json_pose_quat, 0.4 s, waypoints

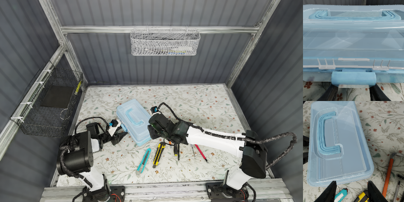R 282 54 165, 60 35 -72, 40 -91 -11, 46. L 323 234 60, 55 -77 -33, -81 -59 2, 46. Camera -120 84 879, 63 -3 -77, -4 -100 1
{"right": {"position": [0.282, 0.054, 0.165], "rotation": [0.125, -0.911, -0.170, -0.354], "gripper": 0.046}, "left": {"position": [0.323, 0.234, 0.060], "rotation": [0.270, 0.730, -0.365, 0.510], "gripper": 0.046}}

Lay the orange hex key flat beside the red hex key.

{"right": {"position": [0.289, -0.037, 0.102], "rotation": [0.018, -0.968, -0.031, -0.247], "gripper": 0.037}, "left": {"position": [0.328, 0.237, 0.064], "rotation": [0.276, 0.710, -0.351, 0.544], "gripper": 0.036}}
